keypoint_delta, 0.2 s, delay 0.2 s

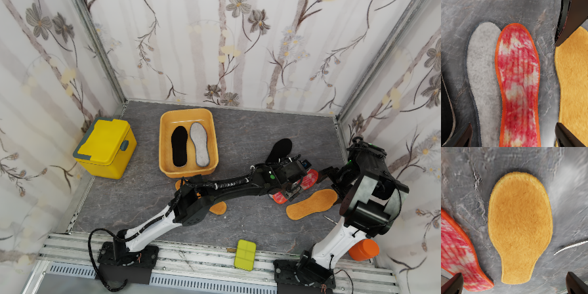R 431 825 362, -20 98 -10, 42 -1 -91, 95. L 293 822 396, 55 76 35, 54 0 -84, 78. Camera 892, 2 82 57, 100 -2 0

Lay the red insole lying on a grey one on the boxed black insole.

R500501499497500504500500495 L501509493497501511503494504
